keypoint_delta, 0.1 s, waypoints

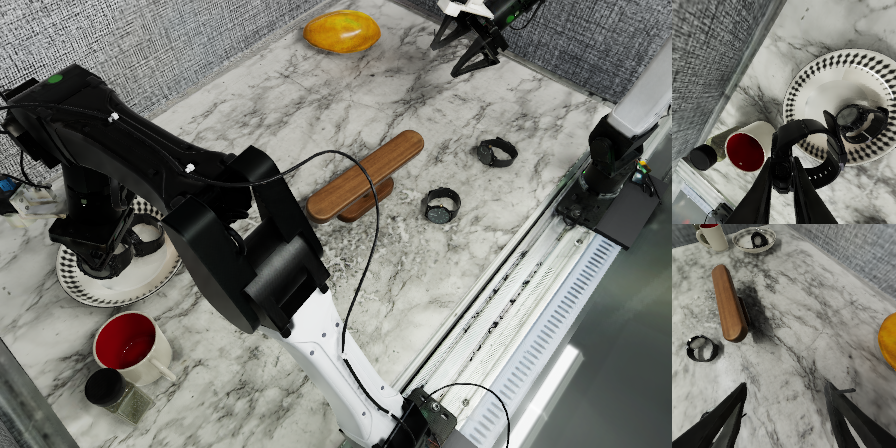R 199 540 730, -72 65 -24, -31 1 95, 77. L -312 545 319, -27 94 -19, 5 21 98, 19. Camera 693, 0 83 56, 100 0 0

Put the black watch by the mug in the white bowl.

R500500500498499504503501496 L439561543502498487502498501
